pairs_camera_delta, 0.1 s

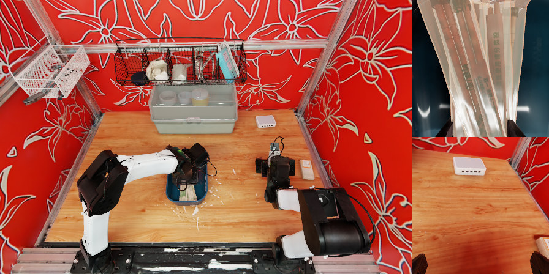R 289 95 855, 26 -41 87, 95 -2 -30, 97. L -82 189 873, -1 45 89, 100 -2 2, 48. Camera 805, -2 -65 -76

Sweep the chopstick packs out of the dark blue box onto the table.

R: position x=+0 y=+0 z=+0 | L: position x=+2 y=-12 z=-12 rotation rx=+0.5 ry=+0.7 rz=-0.7 grip=-44
